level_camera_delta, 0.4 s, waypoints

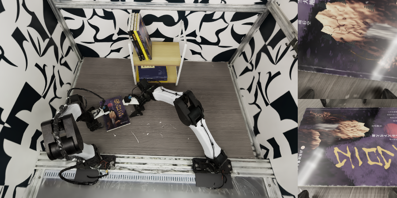R -109 885 438, -76 58 -30, -37 0 93, 90. L -283 888 362, 31 93 17, 47 1 -88, 79. Camera 904, 1 86 50, 100 -2 0

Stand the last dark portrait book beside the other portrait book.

R494524492497502495501 L499511502500499499499
